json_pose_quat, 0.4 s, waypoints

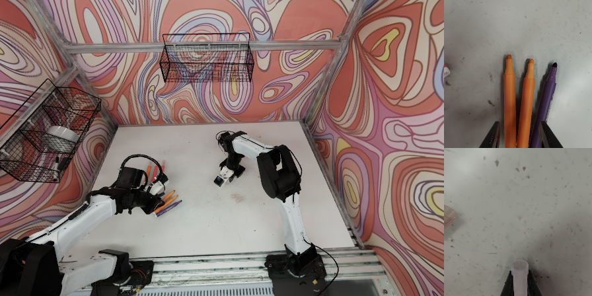R 355 -91 14, -16 12 -98, 63 77 -1, 13. L 246 210 53, 33 -33 -89, -69 -73 2, 35. Camera -86 -45 792, 63 -2 -78, -4 -100 -1
{"right": {"position": [0.355, -0.091, 0.014], "rotation": [0.099, -0.335, -0.936, -0.031], "gripper": 0.013}, "left": {"position": [0.246, 0.210, 0.053], "rotation": [0.095, 0.903, -0.357, 0.219], "gripper": 0.035}}

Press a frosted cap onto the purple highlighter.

{"right": {"position": [0.355, -0.091, 0.018], "gripper": 0.000}, "left": {"position": [0.235, 0.201, 0.058], "rotation": [0.111, 0.880, -0.404, 0.223], "gripper": 0.036}}
